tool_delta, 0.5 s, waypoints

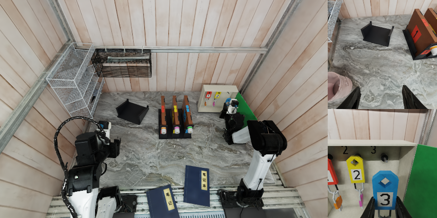R 411 729 618, 14 0 99, 99 -2 -14, 30. L -220 621 315, 8 60 80, 100 -3 -8, 60. Camera 878, 1 78 62, 100 -1 0

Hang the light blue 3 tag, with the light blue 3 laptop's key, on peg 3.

R501504532497502503471 L508495500504505502501
